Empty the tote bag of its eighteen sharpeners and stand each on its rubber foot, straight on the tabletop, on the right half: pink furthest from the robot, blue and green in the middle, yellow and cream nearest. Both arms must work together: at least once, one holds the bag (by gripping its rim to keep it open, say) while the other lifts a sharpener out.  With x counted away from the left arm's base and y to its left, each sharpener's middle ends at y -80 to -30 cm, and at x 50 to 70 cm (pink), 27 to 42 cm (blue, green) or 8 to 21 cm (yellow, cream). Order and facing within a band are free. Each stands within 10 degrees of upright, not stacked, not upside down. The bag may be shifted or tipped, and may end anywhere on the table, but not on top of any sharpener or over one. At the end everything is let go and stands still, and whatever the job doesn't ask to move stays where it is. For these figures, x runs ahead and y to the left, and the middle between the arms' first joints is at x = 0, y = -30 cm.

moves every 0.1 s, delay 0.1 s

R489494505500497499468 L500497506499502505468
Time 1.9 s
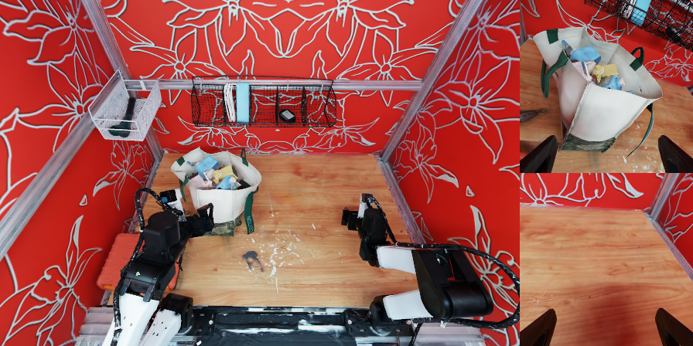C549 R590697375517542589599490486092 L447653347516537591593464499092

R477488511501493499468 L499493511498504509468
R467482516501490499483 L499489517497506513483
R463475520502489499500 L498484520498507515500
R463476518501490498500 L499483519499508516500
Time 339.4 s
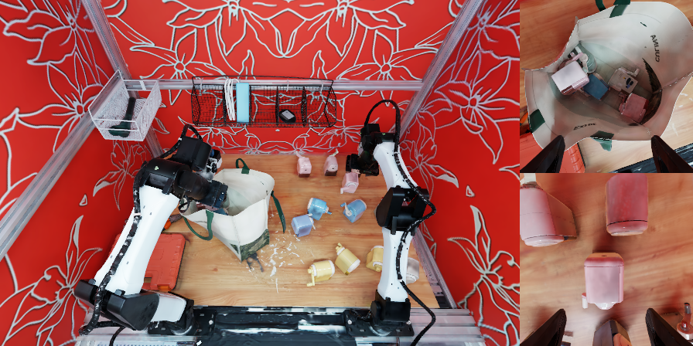C549 R595688414506596528598500479073 L458646354515589544595500468079

hold
hold
hold
hold
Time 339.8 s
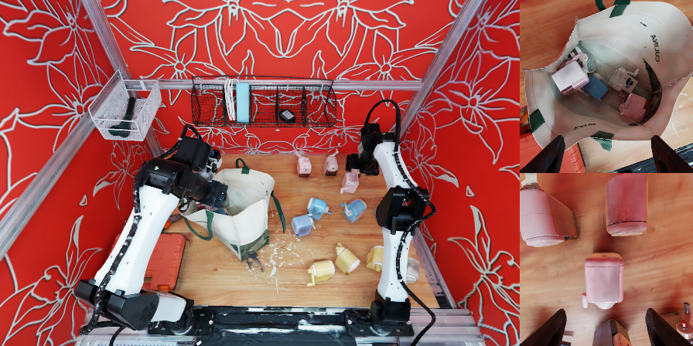C549 R595688414506596528598500479073 L458646354515589544595500468079

hold
L505505506498495499500
L510511512496491498500
L515516524495486498500
L518517534496483499500
L517513537499482499500
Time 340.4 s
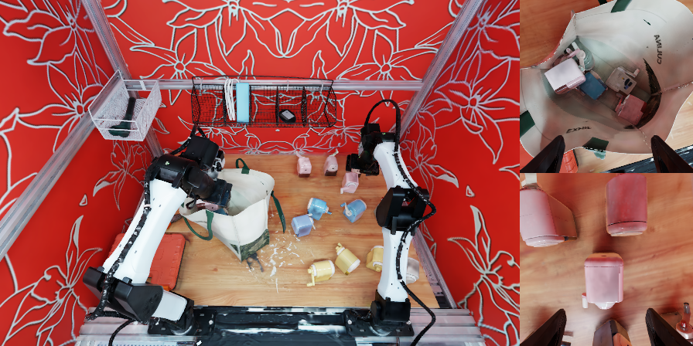C549 R595688414506596528598500479073 L461650357513591539597497474079

L514513538501480500500
L512515538502478501500
L509514534502479501500
L506521529501477501500
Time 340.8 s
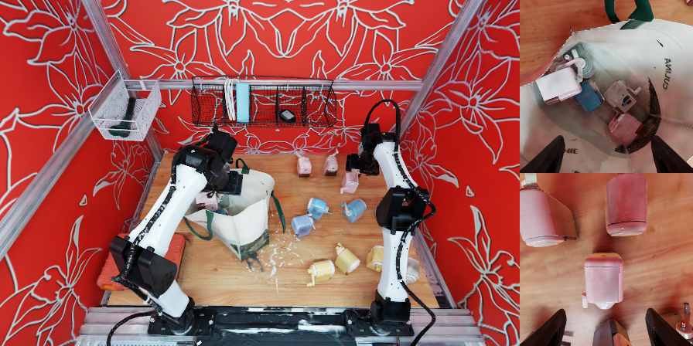C549 R595688414506596528598500479073 L467656368505593537600498491079

L503526523501474501500
L501530515500472501500
L499535509499471501500
L496540500498471501500
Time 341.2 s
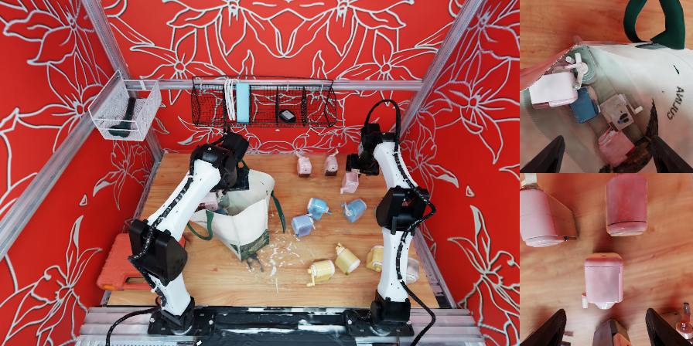C549 R595688414506596528598500479073 L469664374496593537599499513079

L494541495498470502500
L493538491499471502500
L492533490500473502500
L492524493500480502500
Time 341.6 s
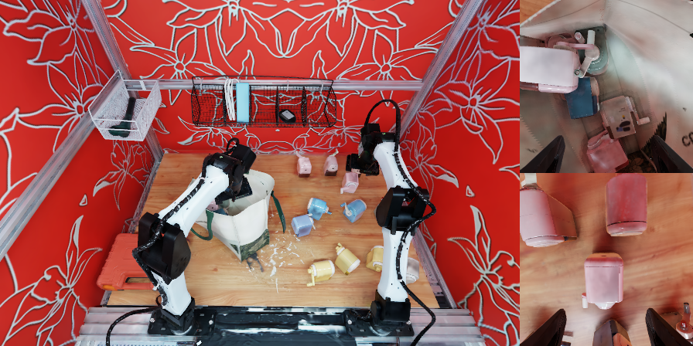C549 R595688414506596528598500479073 L468676372487594531592500538079

L492519493500483502500
L493516493501485502500
L492519490500486503500
L493517490499488503500
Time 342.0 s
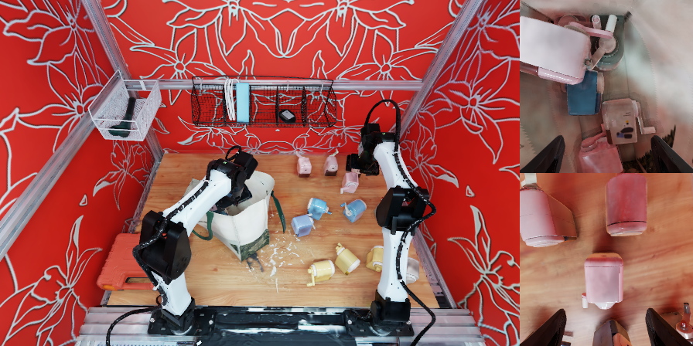C549 R595688414506596528598500479073 L467682370483594528585500552079

L494510493500491503500
L494507494500493503500
L493509492500493503500
L492511490499493503500
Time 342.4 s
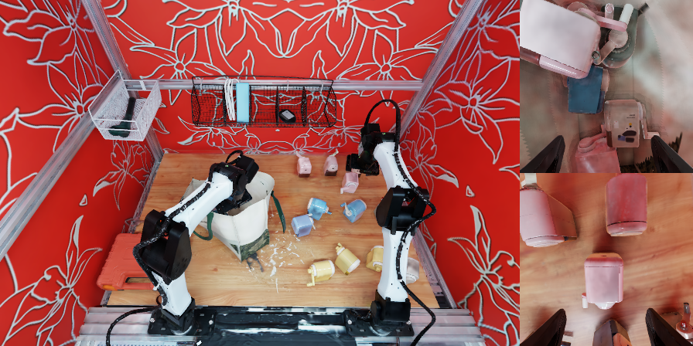C549 R595688414506596528598500479073 L466684368481595526581500559079

L492511490499493504500
L493507492500494503500
L494504493500495503500
L494502494500497503500
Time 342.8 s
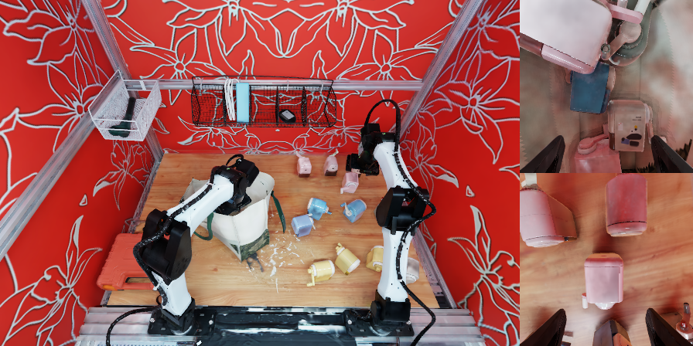C549 R595688414506596528598500479073 L466687367479595524578501563079

L494501495500498503500
L494501495500498504500
L494501494500498504500
L495500495500499503500
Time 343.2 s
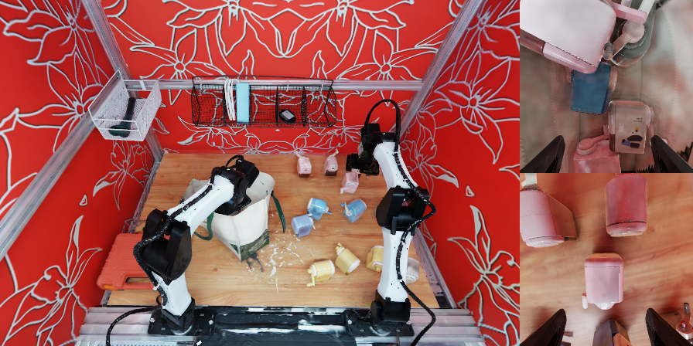C549 R595688414506596529598500479073 L465688367478594524576501565079

L496499496
L497497497
L498497498
L499498498
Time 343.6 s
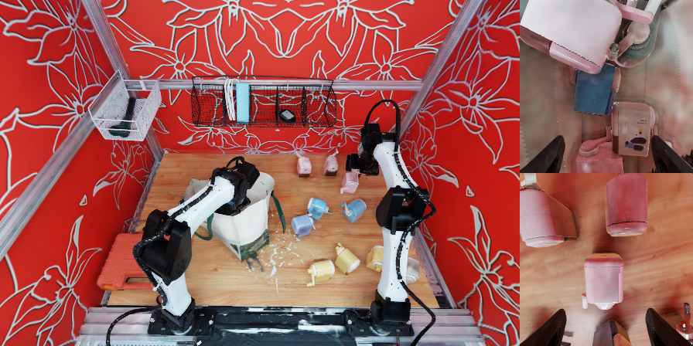C549 R595688414506596528598500479073 L464688366476594525576502565079

hold
hold
hold
hold
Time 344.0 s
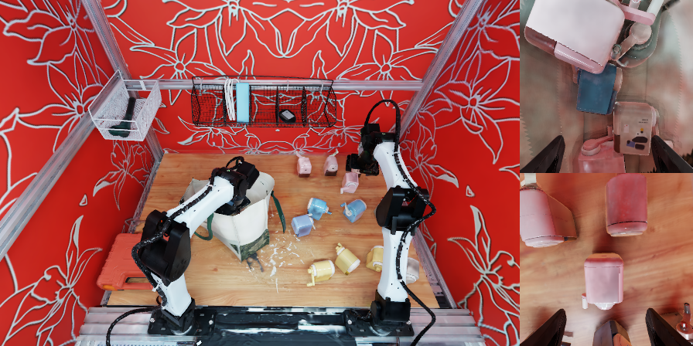C549 R595688414506596528598500479073 L464688366476594524576503565079

hold
L498508500498501500493
L495515499497502501493
L490524500497502501500
L489529502498503500500
L488529507
